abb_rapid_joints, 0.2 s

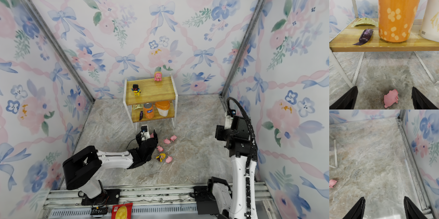R joints -17 51 62 -56 -5 -4, 249 -365 260, 69 -13 -71, -18 -98 0, 55. L joints -58 97 42 27 -57 -25, 326 50 132, 96 3 -28, 4 -100 2, 81. Camera -100 -71 892, 62 1 -78, -3 -100 -3
T_ROB_R: MoveAbsJ [-16.9,50.8,62.2,-56.1,-4.6,-4.3], vmax, fine, tool0;
T_ROB_R: g_MoveTo 54.7;
T_ROB_L: MoveAbsJ [-57.7,97.5,42.1,27.3,-56.6,-25.1], vmax, fine, tool0;
T_ROB_L: g_MoveTo 81.2;

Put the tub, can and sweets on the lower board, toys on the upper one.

T_ROB_R: g_MoveTo 54.5;
T_ROB_L: MoveAbsJ [-60.0,95.9,39.9,20.3,-59.8,-36.1], vmax, fine, tool0;
T_ROB_L: g_MoveTo 81.9;
